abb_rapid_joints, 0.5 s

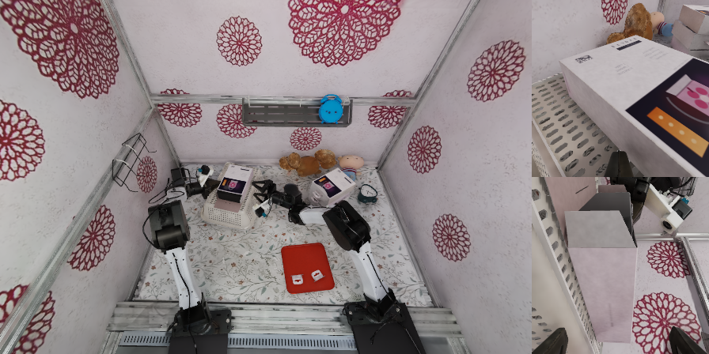R joints 33 135 82 49 -26 -90, 480 102 147, 51 86 -5, 4 4 100, 77. L joints 14 133 97 -16 68 47, 539 275 128, 44 -85 -29, -88 -47 4, 0. Camera -119 87 937, 65 -3 -76, -5 -100 0
T_ROB_R: MoveAbsJ [32.8,134.8,81.6,49.3,-25.9,-89.5], vmax, fine, tool0;
T_ROB_R: g_MoveTo 76.7;
T_ROB_L: MoveAbsJ [13.7,132.8,97.0,-16.1,67.6,46.6], vmax, fine, tool0;
T_ROB_L: g_MoveTo 0.0;

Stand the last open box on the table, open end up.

T_ROB_R: MoveAbsJ [33.8,138.4,83.9,51.9,-24.8,-89.3], vmax, fine, tool0;
T_ROB_R: g_MoveTo 77.3;
T_ROB_L: MoveAbsJ [9.4,127.1,87.7,-3.3,63.9,38.3], vmax, fine, tool0;
T_ROB_L: g_MoveTo 0.5;
